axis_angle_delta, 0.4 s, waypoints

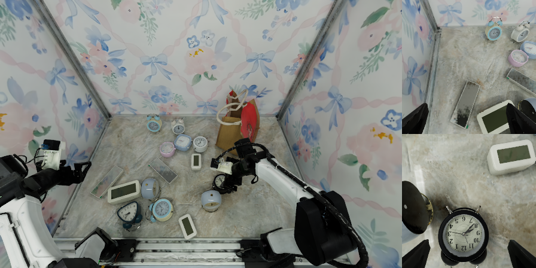R 270 -154 96, 13 47 -88, 98 -20 4, 91. L 243 410 260, 80 -5 -59, -7 -100 0, 92. Camera -46 -48 796, 63 0 -78, 0 -100 0

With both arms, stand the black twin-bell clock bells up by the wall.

right position: -0.8 0.2 -1.1; rotation: 0.20 0.92 0.33 3.6; gripper: 9.2
left position: 0.0 0.0 0.0; rotation: -0.41 -0.51 -0.76 0.1; gripper: 9.2
